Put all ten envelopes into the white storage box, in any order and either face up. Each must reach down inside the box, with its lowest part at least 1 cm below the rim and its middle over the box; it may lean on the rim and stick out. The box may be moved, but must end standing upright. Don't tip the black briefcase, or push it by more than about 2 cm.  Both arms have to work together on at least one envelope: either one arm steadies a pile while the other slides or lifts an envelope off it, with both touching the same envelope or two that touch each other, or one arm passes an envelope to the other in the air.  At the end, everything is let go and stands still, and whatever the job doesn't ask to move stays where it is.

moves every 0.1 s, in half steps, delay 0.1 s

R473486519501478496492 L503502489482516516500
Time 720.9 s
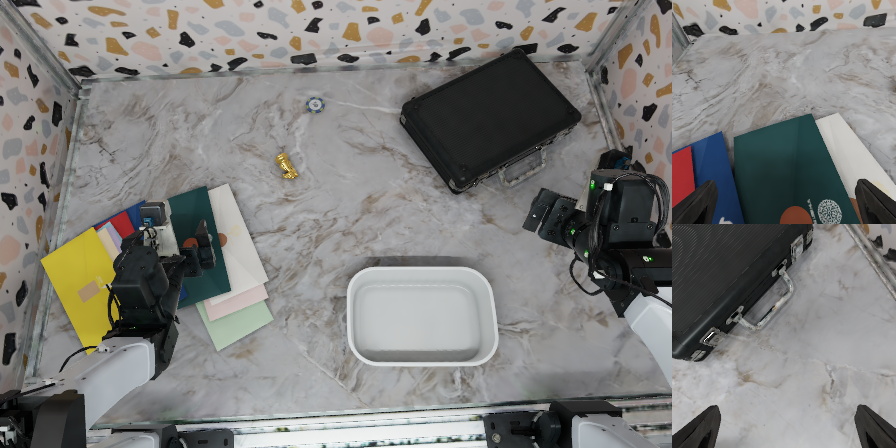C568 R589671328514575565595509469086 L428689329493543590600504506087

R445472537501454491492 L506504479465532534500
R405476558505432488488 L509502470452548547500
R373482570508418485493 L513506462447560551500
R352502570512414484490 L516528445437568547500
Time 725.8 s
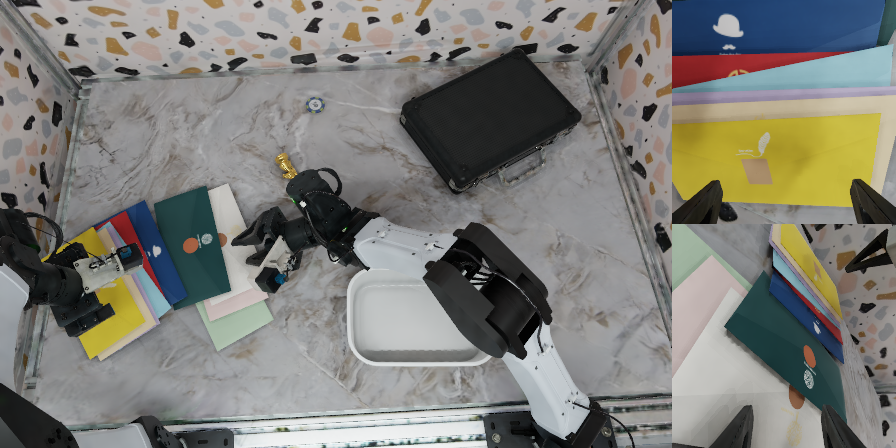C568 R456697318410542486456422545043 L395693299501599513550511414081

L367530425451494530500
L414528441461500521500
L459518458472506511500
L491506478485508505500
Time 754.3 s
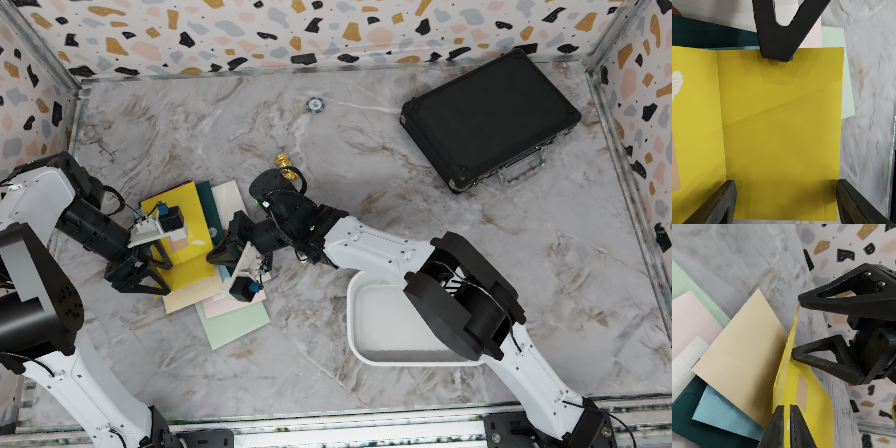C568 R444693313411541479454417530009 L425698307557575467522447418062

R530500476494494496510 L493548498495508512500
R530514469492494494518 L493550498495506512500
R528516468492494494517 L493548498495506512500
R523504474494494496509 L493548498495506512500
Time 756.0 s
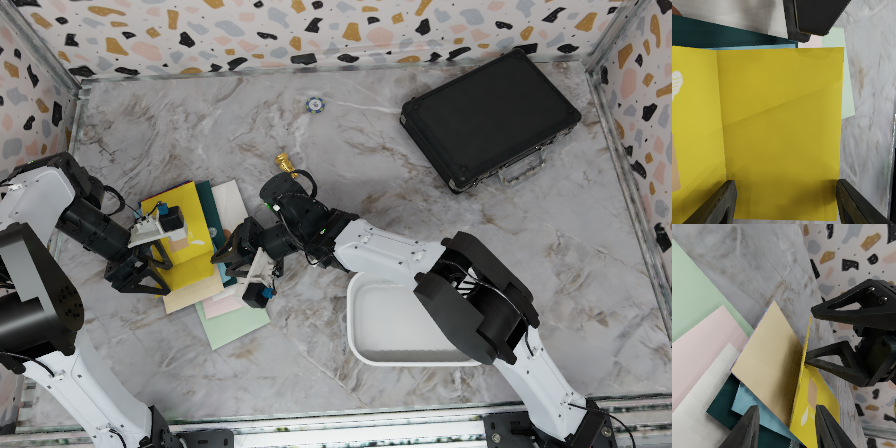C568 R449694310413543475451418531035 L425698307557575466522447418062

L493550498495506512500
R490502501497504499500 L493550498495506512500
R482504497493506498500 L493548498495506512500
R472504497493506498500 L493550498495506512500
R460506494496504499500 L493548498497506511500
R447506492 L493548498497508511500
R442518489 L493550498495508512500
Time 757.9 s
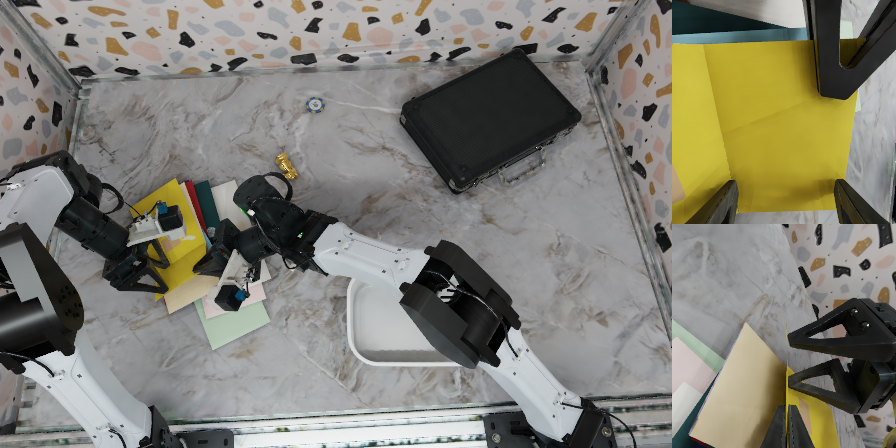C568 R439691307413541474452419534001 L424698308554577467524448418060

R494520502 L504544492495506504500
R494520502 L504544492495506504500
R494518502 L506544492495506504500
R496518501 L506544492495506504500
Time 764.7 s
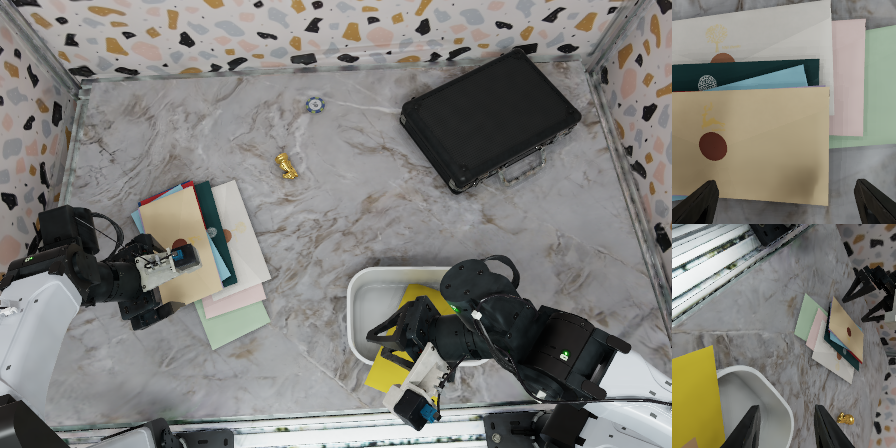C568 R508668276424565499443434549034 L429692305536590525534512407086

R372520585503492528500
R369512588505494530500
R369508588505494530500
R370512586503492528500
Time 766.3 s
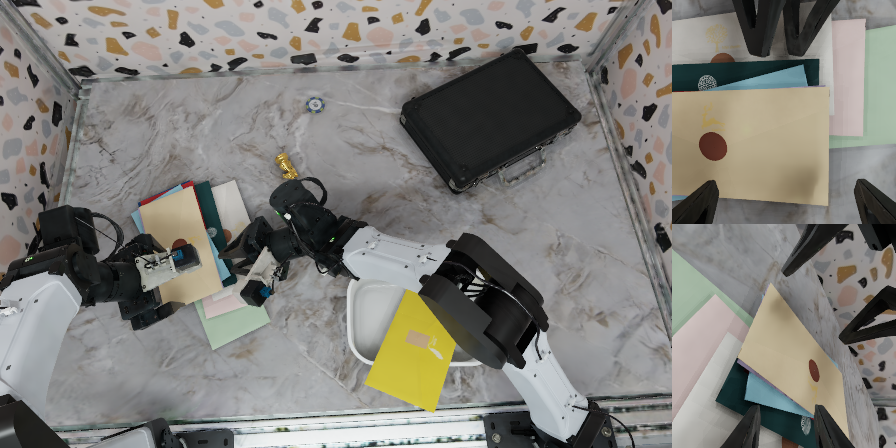C568 R451695312411543485455422543034 L429692305536590525534512407086

R501502508
R501508504
R502512499
R501514497
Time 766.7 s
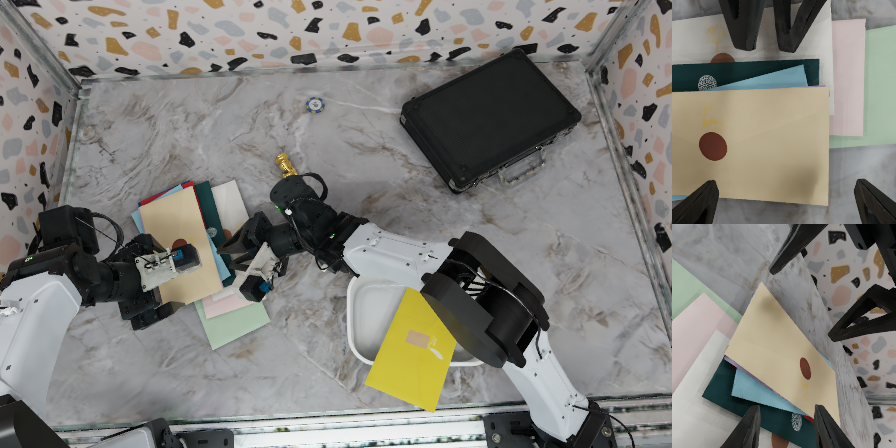C568 R451693313410542486456421543034 L429692305536590525534512407086

R501514497
R501510497
R501504497
hold
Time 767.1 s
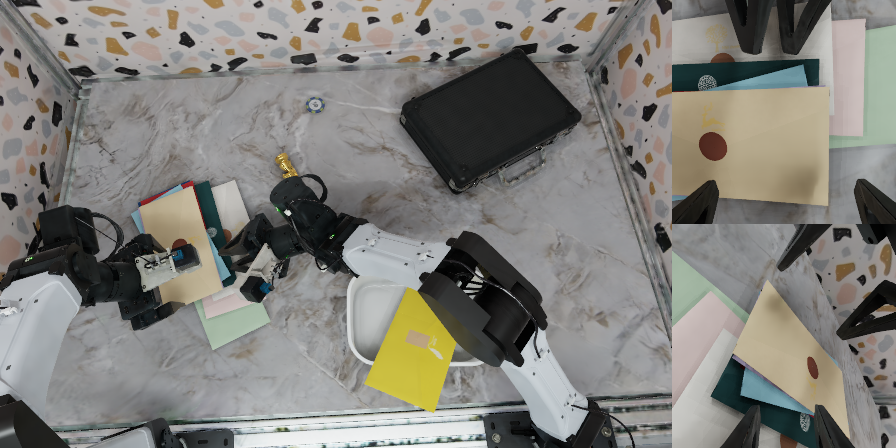C568 R451695313411543485455423545034 L429692305536590525534512407086

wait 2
L488516495
L477534493
L479552494
L484560501
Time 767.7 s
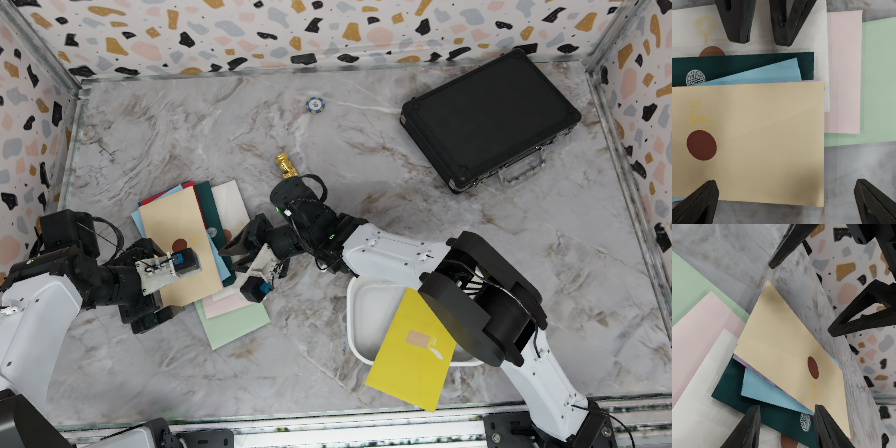C568 R451695313411543485455423545034 L428696303537590522535508407086

L491542511507504502500
L491524518509502501500
L488510521509502503500
L490508516509500501500
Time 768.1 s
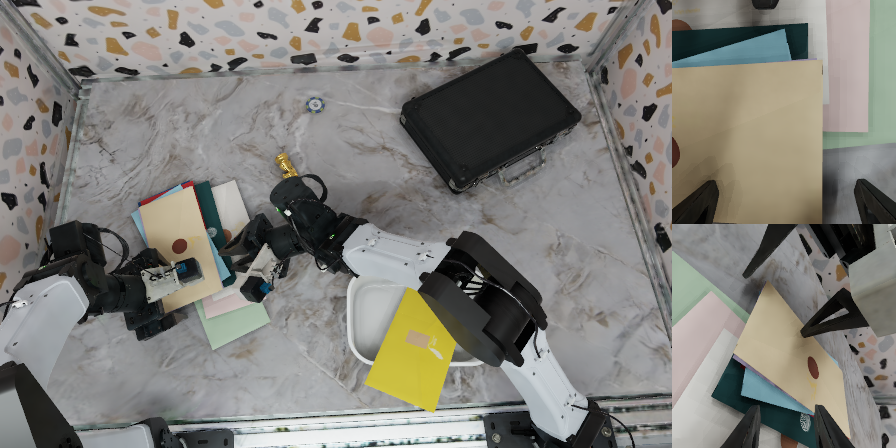C568 R451695313411543485455423545034 L428702303537590521534508406086

L491510511505500503500
L489510512
L487506519501500502500
L485504524500500500500
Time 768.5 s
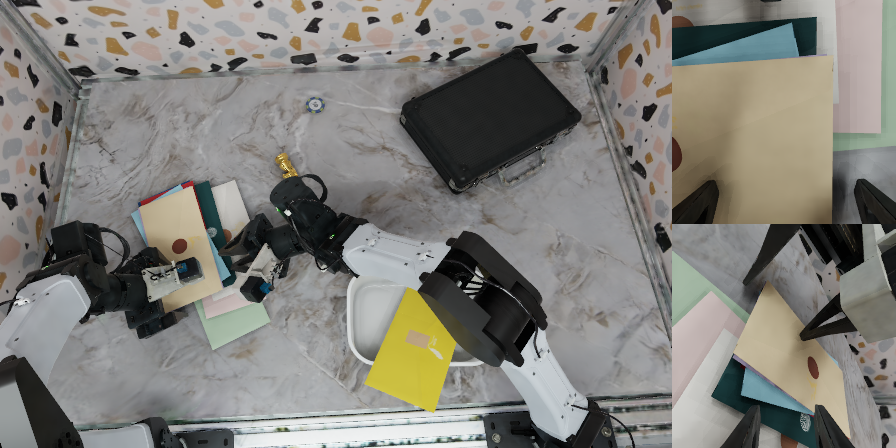C568 R451695313411543485455423545034 L427704304537590522533509406086

L487512513489498499500
L490524495478498497500
L496532474473498496500
L497540459470496497500
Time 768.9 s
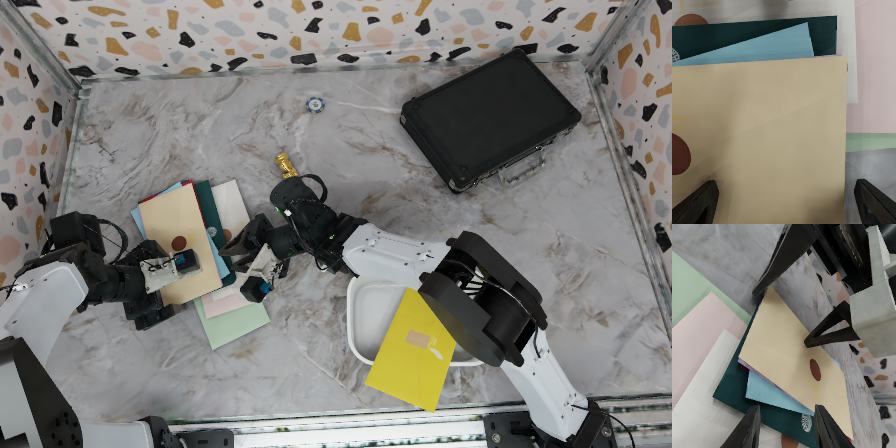C568 R451695313411543485455423545034 L427704307538590520533507406086

L501542451470496499495
L503542444471496501495
L503544438469496502491
L505544431465496501494
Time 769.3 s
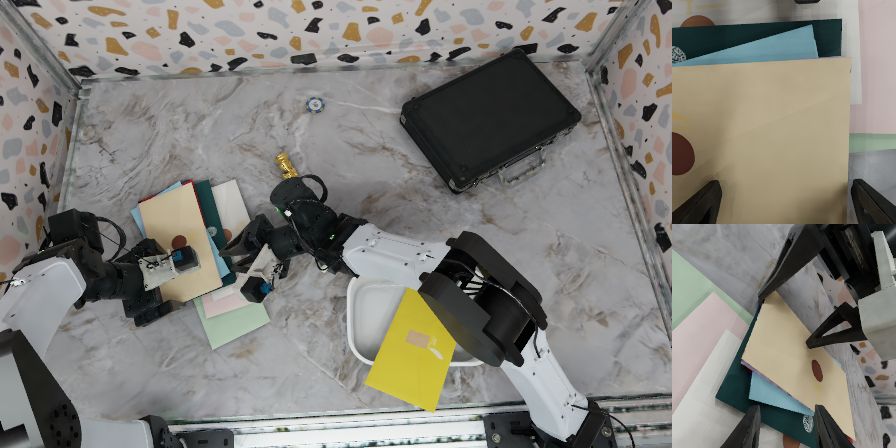C568 R451695313411543485455423545034 L426703308540589521533507406080

L505540431460496498491
L505534431453496496493
L503530438445496492495
L498526448441498492500
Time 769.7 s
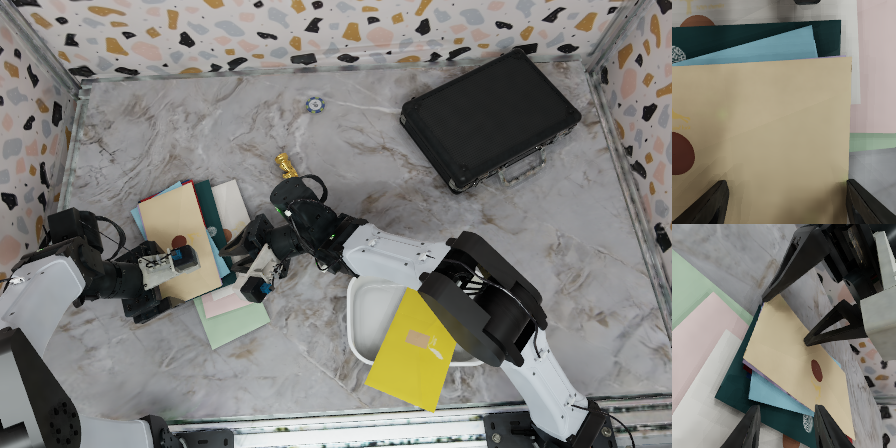C568 R451695313411543485455423545034 L426703307541590518534504406072

L498526454438498490493
L495526459441498492494
L492528469443498491495
L489528478445500492500
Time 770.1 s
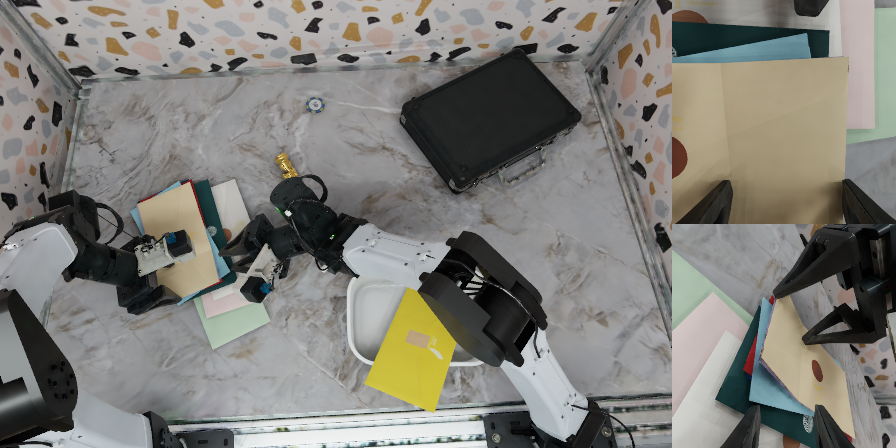C568 R451695313411543485455423545034 L426702307547588501533483407067

L488534483448500494493
L487538487450500495494
L488542489452502494495
L487544494452502494500
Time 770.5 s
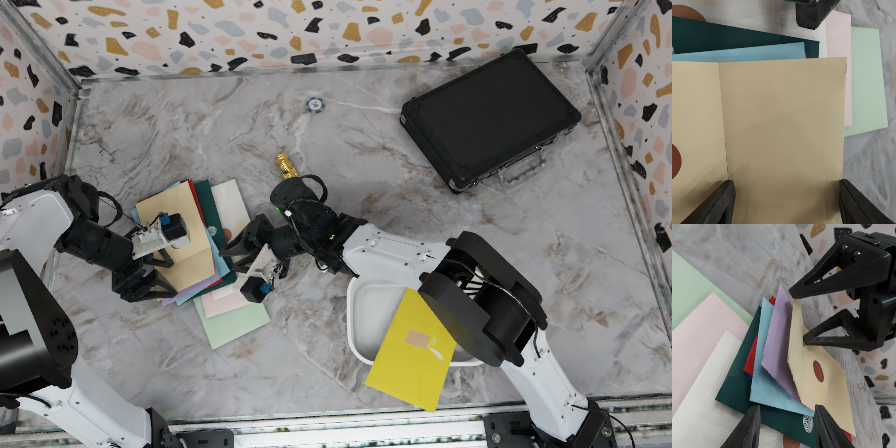C568 R451695313411543485455423545034 L426700308555582483530462413064

L489548491464502499500
L488552489476502504500
L489554487486502509507
L489556491488502508500
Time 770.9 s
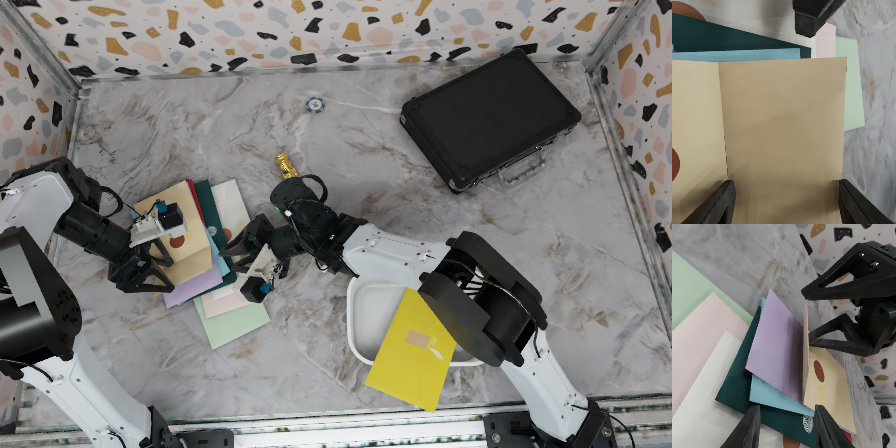C568 R451695313411543485455423545034 L426699309559576473528450418063

L488556489488502508500
L489556491488502508500
L489556491488502508500
L488556489488502508500
R480498492509496503500 L489556491488502508500
R463498483518494505500 L489556491489502510500
R449498485518494503500 L489556491489502510500
R434500483513494502500 L488556489488502508500
R432508486506496500500 L489556491489502510500
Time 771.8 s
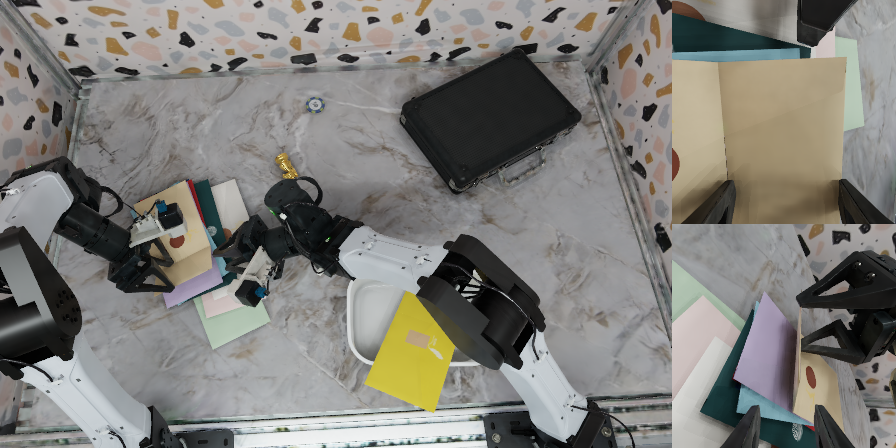C568 R447692312410542487457419539034 L426699309559576473528449419063

R442534489 L489556491489502510500
R458540493498500494500 L489558491489504510500
R468532491496500495500 L489558491489504510500
R481528493496500495467 L489558491489504510500
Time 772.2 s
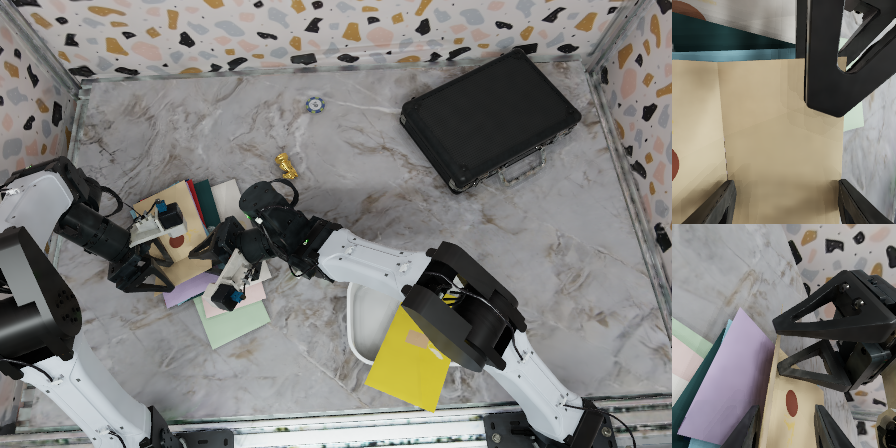C568 R439691311410541487457417536034 L426699309559576473529449419063

R486526496496500495467 L489558491489504510500
R483514499500500500486 L488558489490504507500
R481508500 L490560489490506507500
R483508499505498503500 L490560489490506507500
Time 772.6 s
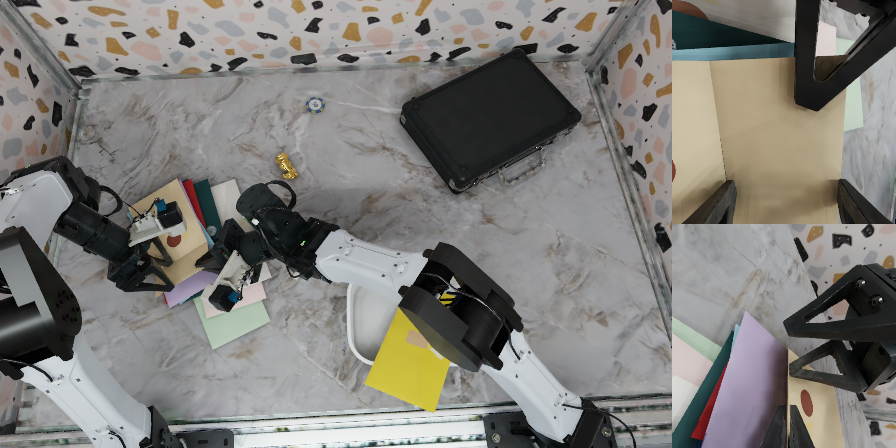C568 R439694310411544486455420540001 L425698309559576473529449419062

R483510499505498503500 L490560489490506507500
R485506499505498503500 L490560489490506507500
R485502499506498504500 L490560489490506507500
R485492499505498503500 L494510494507504508514
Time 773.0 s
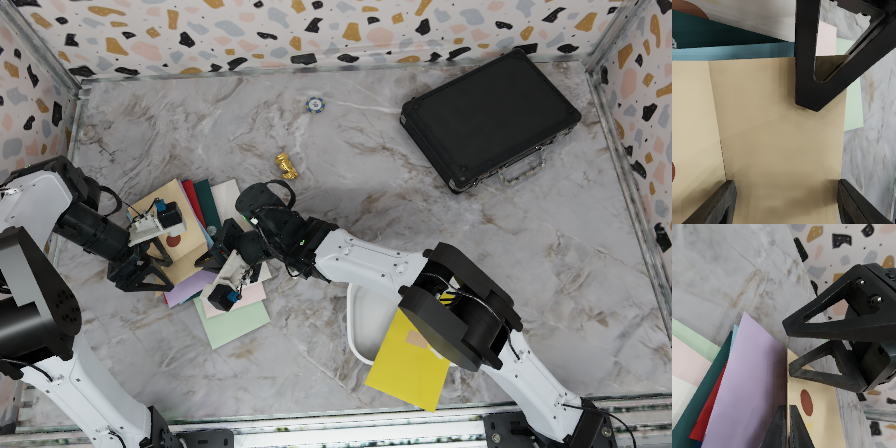C568 R439693311411544486454420540001 L425698309559576473530449419062

R485484499505498503500 L497460499523502507511
R491462499532486509500 L481432493536502514519
R503442501561472512500 L462408493544502519512
R525428505571468513500 L466424492534502514507
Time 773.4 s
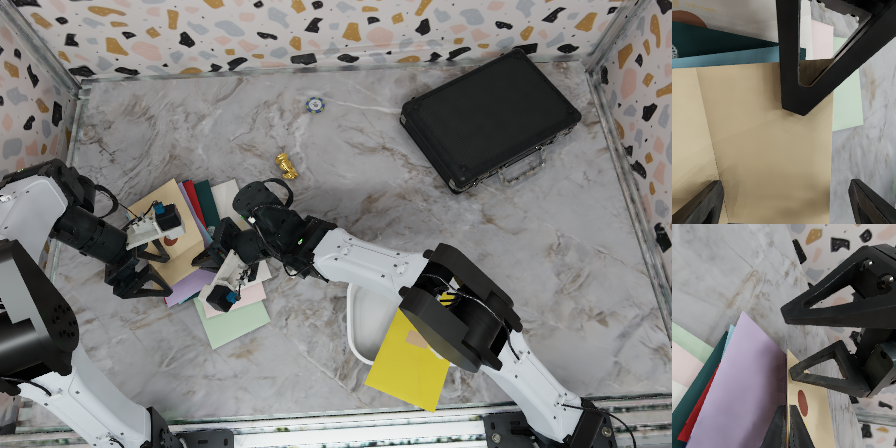C568 R438692311411544486454417532001 L425694308555581480531458415082

R545412509573466512500 L473456494520502510500
R578402508551476509500 L489488493505504503500
R609408511528486503500 L496498493
R616430490509498495500 L507504496513500508500
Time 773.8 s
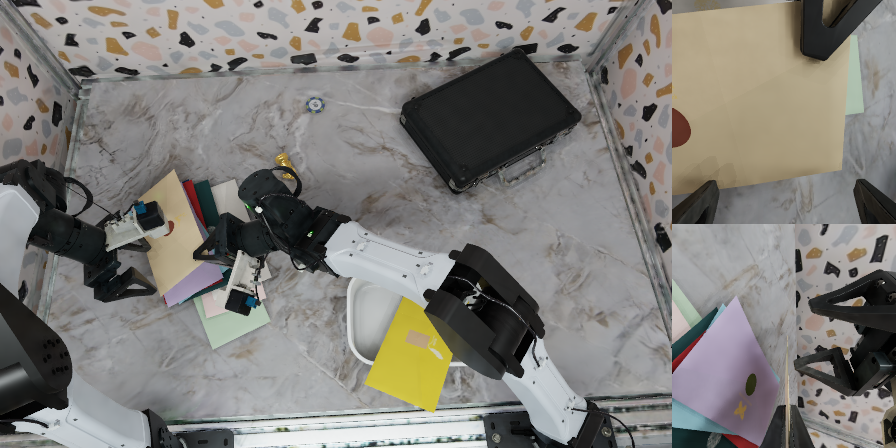C568 R444680311410543488457410498001 L421686308551586491533471410085

R609444465497504490500 L520510498526498517500
R611458429492508488500 L527518504541494523500
R620468409489512487500 L526518523553492527500
R626476407487516485500 L522518537560488525500
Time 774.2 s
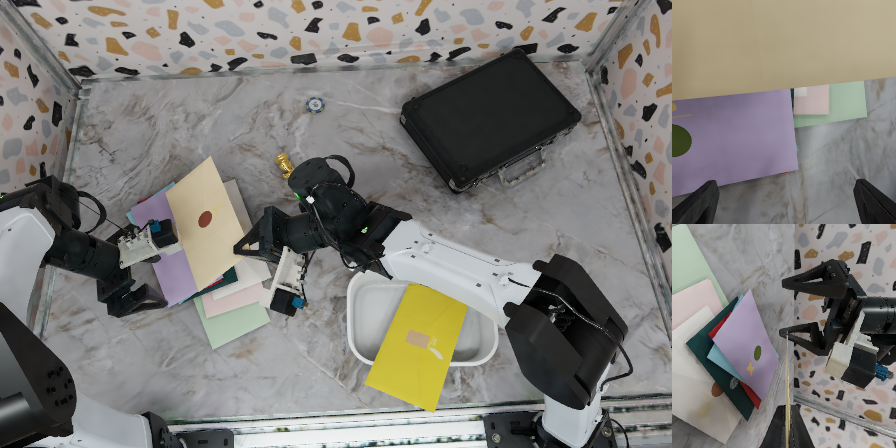C568 R463670307411546492454411498001 L426690304546589497533480408085

R620474415487518485500 L518518544562486522500
R615480421487520485500 L507504548547488516500
R620490422484520484500 L496490552535490512500
R623498419484522482500 L486484549523490507500
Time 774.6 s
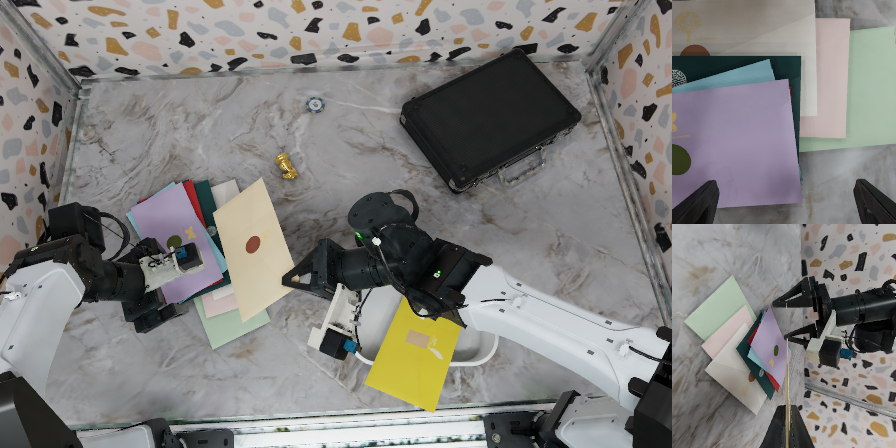C568 R485663292413550499450413505001 L430694305538591519537504407085

R623500419482522483500 L490488533516492503500
R625502418481522481500 L494488521511494503500
R626506420481522479500 L494490514509496501500
R630512421480522477500 L497490509507498502500
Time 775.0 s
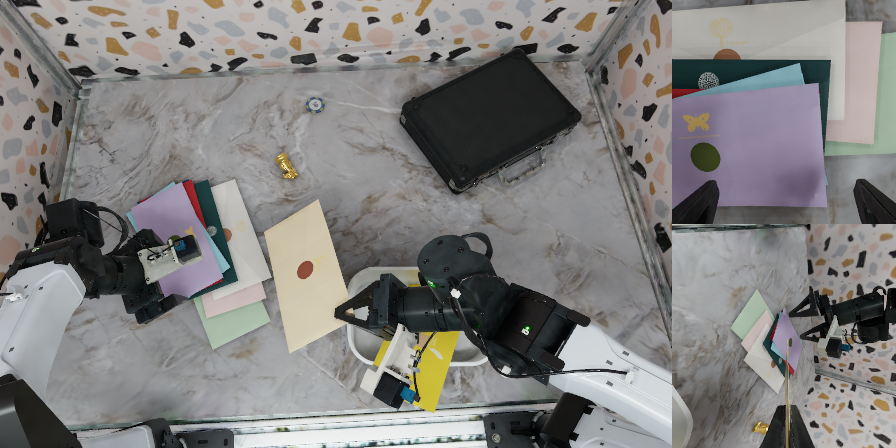C568 R502657281415552505449415511001 L429693308536590524539509408085

R632518420479524475500 L498492507
R641524415477524474500 L499494503
R650526410477524474500
R643536416476526472500
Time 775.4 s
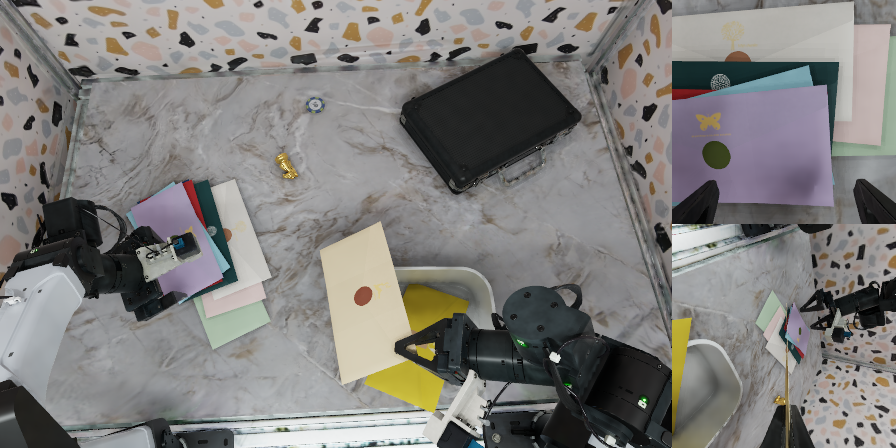C568 R521651268416553513449416518001 L429692309535590527539511409085

R633544424474526471500
R590546452476520472500
R555538480482516476500
R527524498488512483500
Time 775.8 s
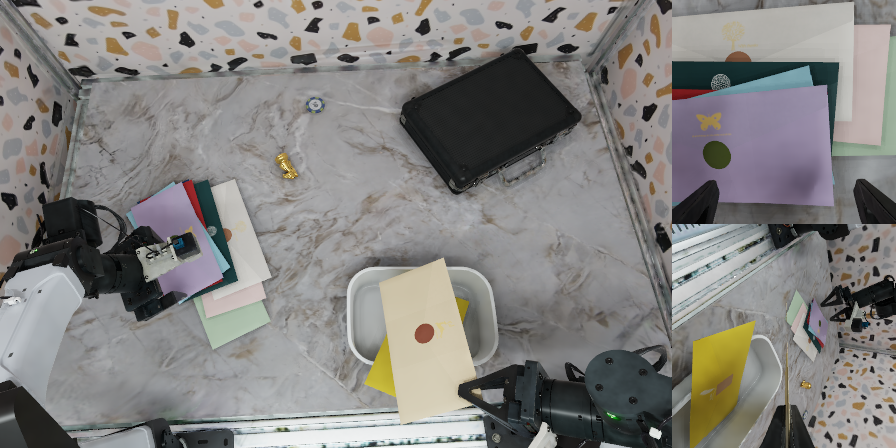C568 R538653257421559516446420527001 L429692309535590527539512409085

R515514500491508490500
R508506498494504494500
R505502496494504496500
R504502499
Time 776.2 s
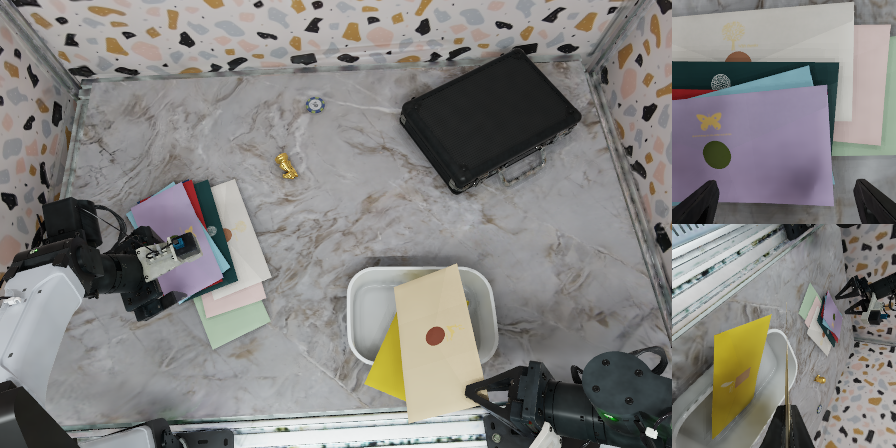C568 R540655257425563517443424531001 L429692309535590527539512409085

hold
hold
hold
hold
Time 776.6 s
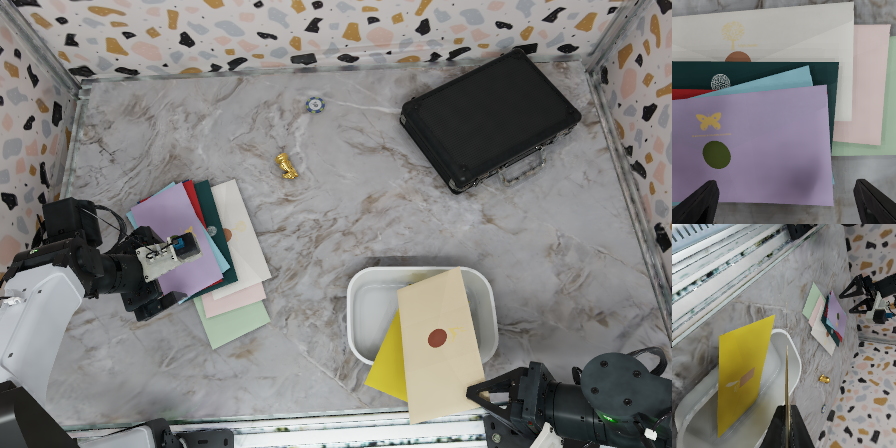C568 R541655257426565517442425533001 L429692309535590527539511409085

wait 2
R499530504 L500502500500492500500
R499560511 L501504497500486500500
R499588515 L501504497500488500500
R496594514503494503500 L502504499500492500500
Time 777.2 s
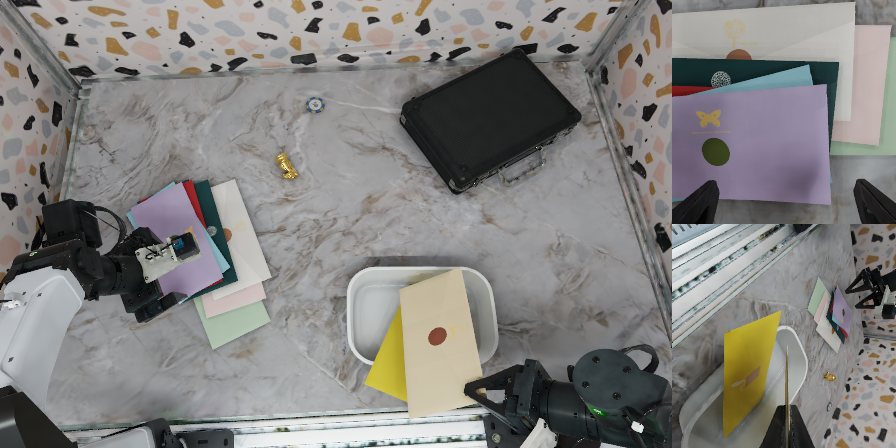C568 R542664259428567518442427537001 L429692308534590527543511410085

R489556506504490507534 L501504504
R487522498505488509534 L501506502
R486496494505488509522 L503506501
R490498495504490507500 L503506501
